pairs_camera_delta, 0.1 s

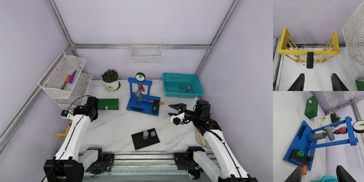R 219 123 722, -79 -17 58, -5 -94 -34, 56. L -376 189 704, -75 32 57, 5 -84 54, 42. Camera 869, 0 -63 -77

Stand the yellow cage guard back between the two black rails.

R: rotation rx=-0.1 ry=+0.0 rz=+0.0 grip=+1 | L: position x=-7 y=+15 z=-5 rotation rx=-6.1 ry=-2.8 rz=+1.2 grip=+1
